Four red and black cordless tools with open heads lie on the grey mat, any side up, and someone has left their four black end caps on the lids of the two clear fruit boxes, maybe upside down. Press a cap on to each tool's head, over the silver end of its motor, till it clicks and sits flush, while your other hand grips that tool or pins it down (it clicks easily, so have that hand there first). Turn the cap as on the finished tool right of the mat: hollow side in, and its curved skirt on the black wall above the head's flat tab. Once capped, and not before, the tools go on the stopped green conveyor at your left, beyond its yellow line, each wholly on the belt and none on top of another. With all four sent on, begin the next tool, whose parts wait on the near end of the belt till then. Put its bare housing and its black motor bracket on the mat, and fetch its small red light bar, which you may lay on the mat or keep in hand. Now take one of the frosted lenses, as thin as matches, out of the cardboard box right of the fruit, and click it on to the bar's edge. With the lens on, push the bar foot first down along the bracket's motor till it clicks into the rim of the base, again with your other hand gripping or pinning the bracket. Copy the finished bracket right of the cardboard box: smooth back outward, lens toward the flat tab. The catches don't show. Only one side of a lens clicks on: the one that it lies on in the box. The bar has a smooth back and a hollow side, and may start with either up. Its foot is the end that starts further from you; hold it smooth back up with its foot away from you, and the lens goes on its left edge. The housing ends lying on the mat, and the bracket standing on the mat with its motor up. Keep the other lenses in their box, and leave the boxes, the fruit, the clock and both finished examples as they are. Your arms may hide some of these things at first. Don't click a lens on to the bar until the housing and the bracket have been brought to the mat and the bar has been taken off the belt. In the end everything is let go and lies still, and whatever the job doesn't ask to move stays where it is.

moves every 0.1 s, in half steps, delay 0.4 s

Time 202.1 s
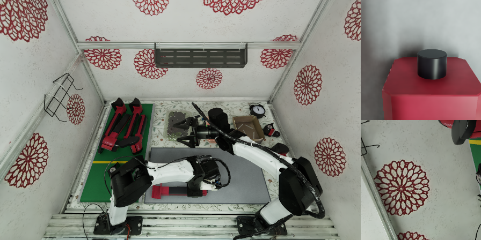C551 R497658357404525515519592467070 L518720314507600498499498400033

L507490506
L504490505
L504490505
L504492505
L503492503
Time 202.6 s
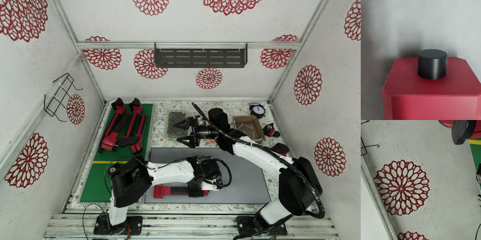C551 R497658357404525515519592467070 L520720314509600499498499400033

L503492503
L503494501
L503494501
L502496499
L500496500
L500496500
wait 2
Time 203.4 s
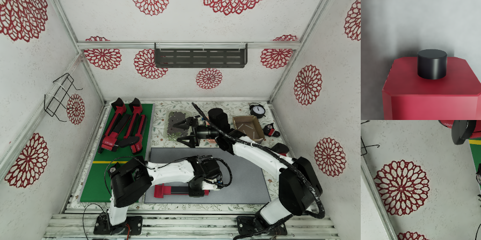C551 R497658357404525515519592467070 L520719315510599499498499400033

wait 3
L498508501
L499514503
L499514503500500500514
L498514501501500502514
L496514500499500503513
L495514498
L495514498
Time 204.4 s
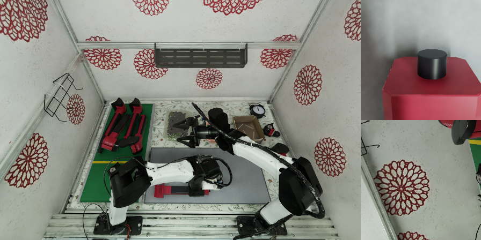C551 R497658357404525515519592467070 L521719315511599500498500400033

L495514498
L495514498
L495514498
L492482497
L488452496
L465428499497488503500
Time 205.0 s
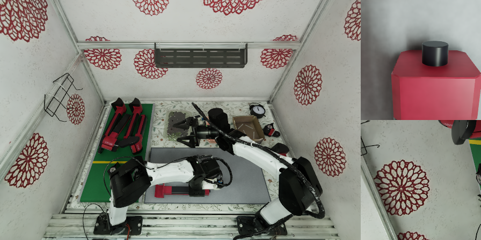C551 R497658357404525515519592467070 L521719315511599501498501400045

L448406504498476501500
L424416510498462501528
L410440512495452504528
L424476504493462509515
L418494500492460512500
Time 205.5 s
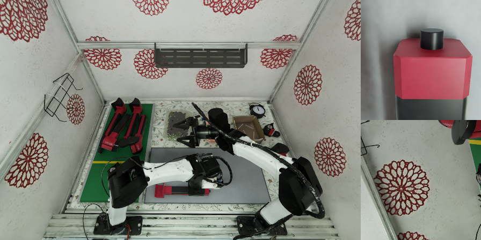C551 R497658357404525515519592467070 L519714315511599501499501400045

L416494500492456512500
L403486506493448509500
L400478509497444508500
L400480509497444508500
L398486505495444509500
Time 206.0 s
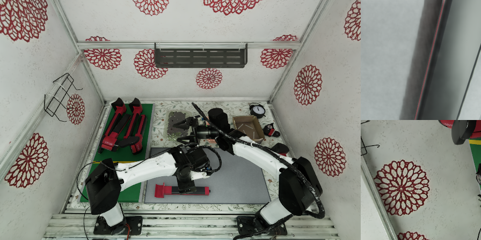C551 R497658357404525515519592467070 L507703318512599502521500402073

L398490505493444509500
L398492505493444509500
L399492503493444509500
L399492503491446510500
L400492500490446508500
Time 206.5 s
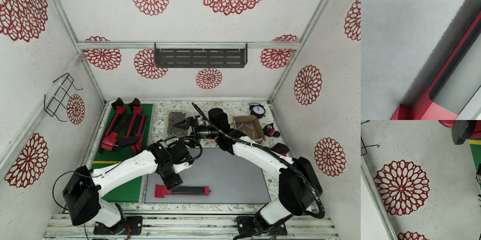C551 R497658357404525515519592467070 L489698321510599505552499415073

L400492500490446508500
L402494498490448508500
L403492497490448508500
L403494495490450508500
L403494495490450506500
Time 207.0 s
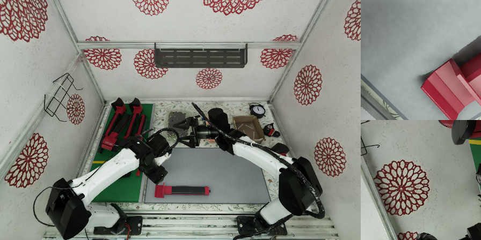C551 R497658357404525515519592467070 L472695325508600506579498438073

L404494494490450506500
L406492493490452506500
L411490494489452505500
L412486497491454504500
L418482501493456503500
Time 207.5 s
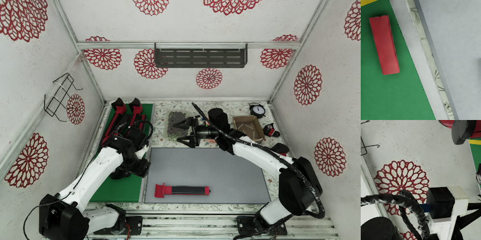C551 R497658357404525515519592467070 L453692328505600507595497469073

L431482505493464503500
L442486502493472503500
L464492497493484503500
L471492497493486503500
L473492498494486500500
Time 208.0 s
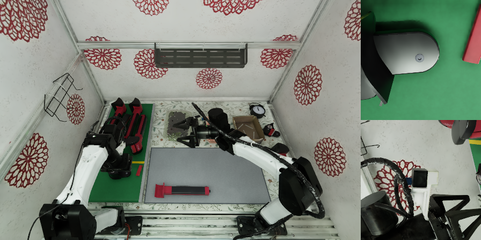C551 R497658357404525515519592467070 L435690329502600505600498504073

L470492500494484500500
L472494501494486500500
L478494500494490500500
L480494500494490500500
L480494500494490500500
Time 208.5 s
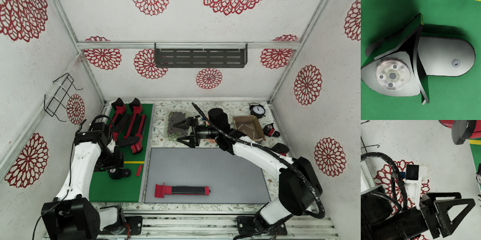C551 R497658357404525515519592467070 L428689330501600504598498517073

L480494498494490500500
L486496497494492500500
L490496498494496500500
L494496496494498500500
L495496498
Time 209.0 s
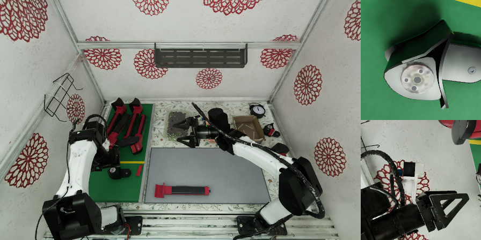C551 R497658357404525515519592467070 L424688331501600504597498525073

L496498495
L496498495
L497498497
L497498497
hold
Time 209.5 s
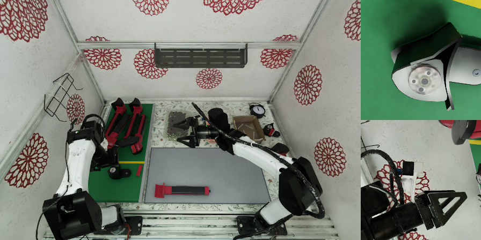C551 R497658357404525515519593467070 L423688331501600503596498527073

hold
hold
hold
hold
L497528514
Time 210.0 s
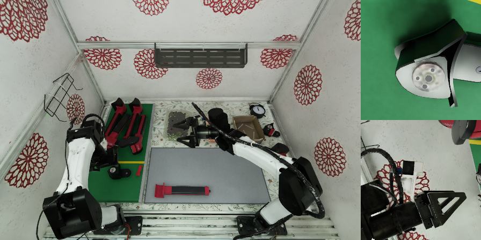C551 R497658357404525515519593467070 L422687330501600501596499527073

L493554525
L490570532497500499500
L491576525
L493568520
L497558514
L498550512
L498540510
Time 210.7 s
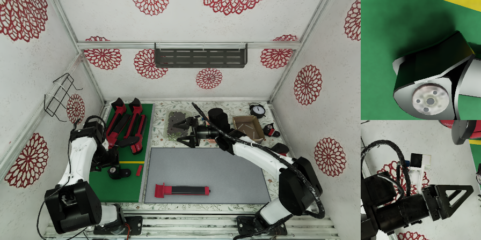C551 R497658357404525515519593467070 L421694333501600498596499528073

L499536507
L500532504
L500534500
L501534497
L501532497
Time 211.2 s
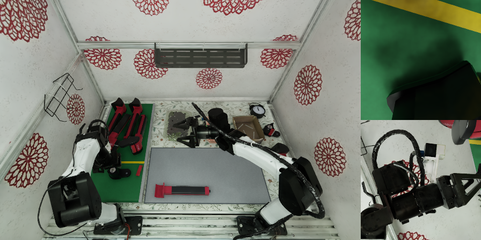C551 R497658357404525515519593467070 L421702335501600499596499528073

L501530497
L501524497
L501520497
L501516497
L502516495
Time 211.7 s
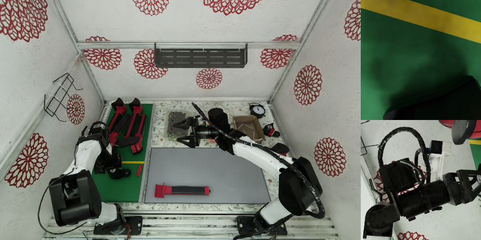C551 R497658357404525515519593467070 L421706335501600500596499528073

L501514493
L501514493
L501512493
L501508497
hold
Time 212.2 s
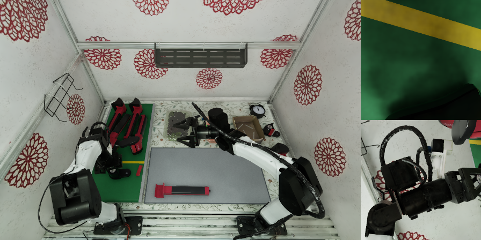C551 R497658357404525515519593467070 L420707336501600501596499528073

hold
hold
hold
hold
L501500497499500498460
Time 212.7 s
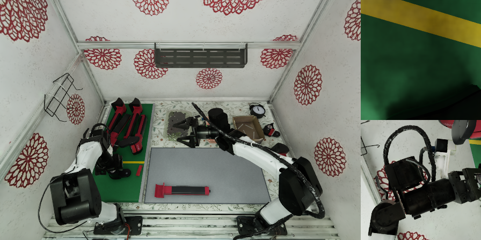C551 R497658357404525515519593467070 L421709335501600500596499527073

L501500497499500498460
L502500499499500498460
L502500499499500498460
L502500499499500498460
L502500499499500498460
hold
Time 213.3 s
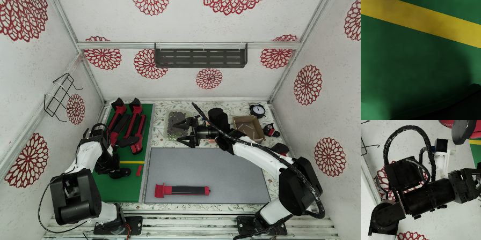C551 R497658357404525515519593467070 L420709335501600500596500527050

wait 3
R526516511507506491460 L500480500
R552528520514514481460 L500460500500500500490
R559532521514516481471 L500454500
R564540519514516477492 L500428506
R565546516515514472500 L505410507
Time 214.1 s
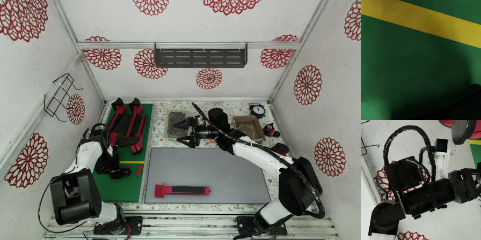C551 R497658357404525515519593467061 L420709335501600500596500527050

R563550517514514470500 L506402504
R571556520515514468500 L534414503505510502490
R575558519516514465500 L563432500503516501490
R570554517512512467500 L573448498502520499490
R569554515511510465500 L577464503503518501490
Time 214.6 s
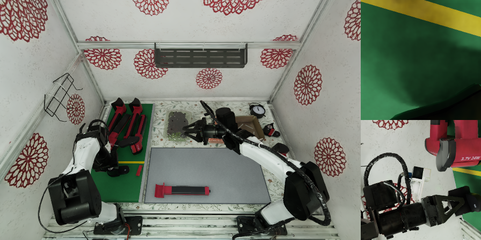C551 R507661361409532526526593475024 L420701336501600498596500527050

R568552513511508465500 L579476508506516500490
R571552514511508463500 L588484513506518500490
R573552515511506463500 L589490517508520499490
R574552512508506462500 L589496522508518499490
R573550513508504462500 L589500526508518499490
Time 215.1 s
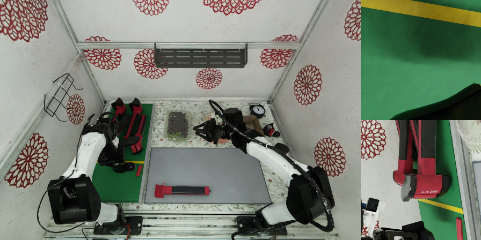C551 R520668366418544537540590482024 L431693336500600497599500514050

R573546513505502461500 L590502530510518498490
R573544513505500461500 L592500533512518497490
R572542516505500461500 L592500533513518495490
R571544520503498460500 L594502534513518495490
R571550520500498459500 L596506534513520495490
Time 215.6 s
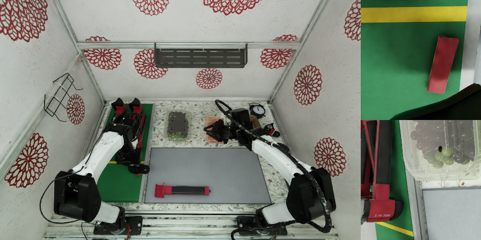C551 R533675370430556544557581485024 L448695337499600496600501495050

R571552520498496460500 L596506534510520494490
R574554517496496458500 L594514533510518494490
R576552516494494459500 L591522532512518493490
R572548516492492460500 L587526527512518493490
R576552516491490458500 L566532524510512492490
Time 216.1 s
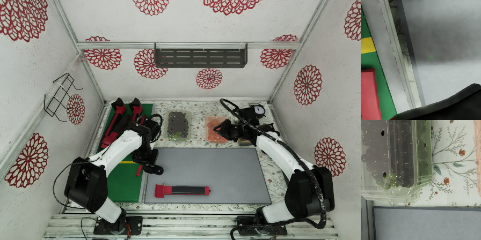C551 R546680374444567548573568489024 L465700339498600497598501478050

R580554516489488457500 L547538524510504492490
R572552511488490462500 L531532522510500492490
R576552510485488463500 L521530513508500494490
R577552507482486462500 L516530508507500495490
R570548508484486466500 L516524508505500496490
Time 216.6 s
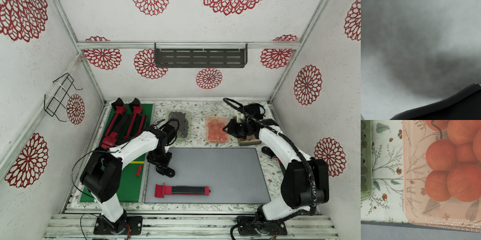C551 R560687380459578547586550491024 L478708342498600497594501466050

R574552506479484465500 L516512506505500496490
R575554504477482464500 L516502506505500496490
R569548504476484469500 L512496504
R572550501474482469500 L512496502
R568550496473482472500 L512496502
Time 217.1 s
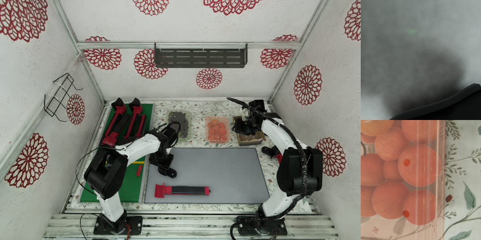C551 R574693385474587542595530495024 L479715343500600499594500466050

R566548497474482474500 L509496501
R546542490477486481500 L506496500
R537538485476488484500 L504496500
R531534485477488486500 L503496501
R532534489478490488500 L501496502
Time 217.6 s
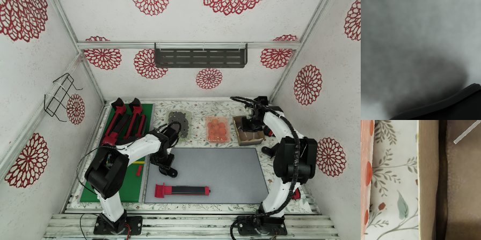C551 R587699390487593533599513502024 L480715344501600500594500465050

R531536487478492490500 L501496502
R527534482477494492500
R523530482480494493500 L501496502
R519528483481494495500
R519530483481496495500 L501496502
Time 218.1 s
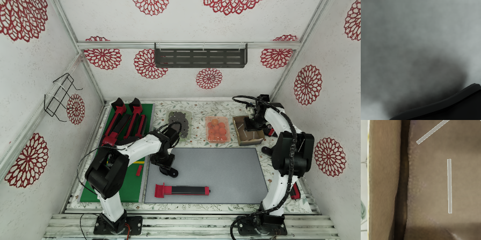C551 R594702392494596527600504509024 L481715344501600501594499466050

R519532483481496495500
R514530481481498497500
R509526479484498498500
R505522481485500500500
R503522481487500499500
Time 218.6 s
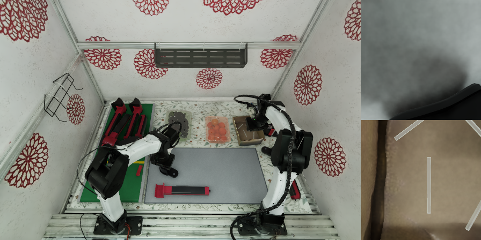C551 R598703392497597523599500513024 L481715344501600501594499466050

R501522482487500499500
R501522482487500499500
R502520484487500501500
R500514489492500501500
R500504494
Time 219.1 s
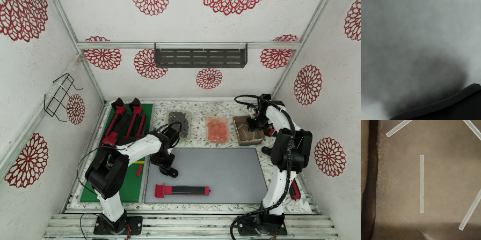C551 R599704392498598521599499514024 L481715344501600501594499466050

hold
hold
hold
L498506501
L499512503
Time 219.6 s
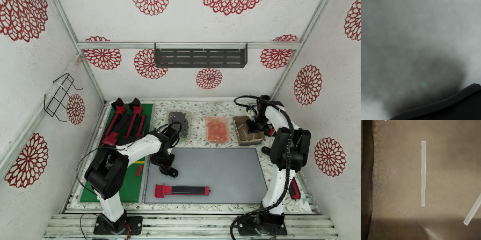C551 R600707390498599516599500514024 L481715344501600501594499466050

L499510503500500500514
L498510501500500500514
L497510499498500501513
L497510499
L497510497
L498510496
L498510496
L497510497
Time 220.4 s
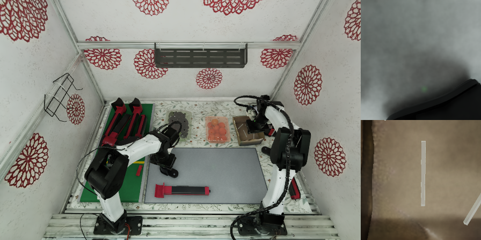C551 R600707390498599516599500514024 L481715344502600502594499466062

L496480495
L496448495
L496404495499496503513
L497366497501492502513
L487386490502476504507
L472426479499460507500
L461472469492450512500
L461492473493444514500
L464496482499442513500
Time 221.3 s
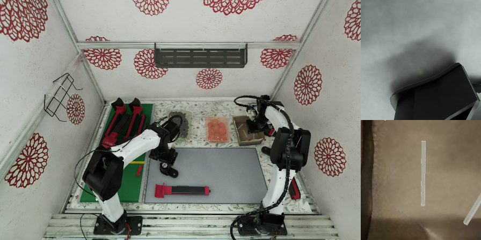C551 R600707390498599516599500514024 L483702346503600504594498467075

L464496487501440513500
L462498487504440514500
L460498486504438514500
L460500486505438513500
L460500486505438513500
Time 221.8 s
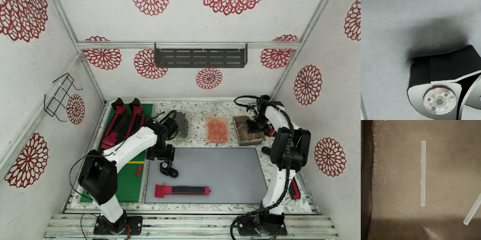C551 R600707390498599516599500514024 L479696343499600502600501494075

L459502489507438512500
L459502489507438512500
L459504489507438512500
L461502490507438512500
L461502490510438513500
